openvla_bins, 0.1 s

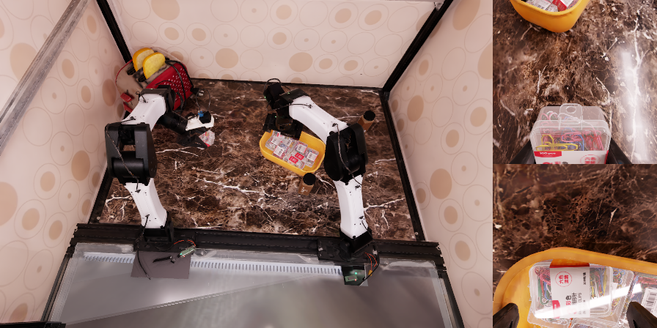R 138 -120 1032, 7 26 96, 95 29 -15, 88. L -149 -90 947, 69 38 62, -5 88 -48, 48. Camera 917, 2 -48 -88

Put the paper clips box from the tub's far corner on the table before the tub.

128 129 130 128 128 128 253 128 128 128 128 128 128 99
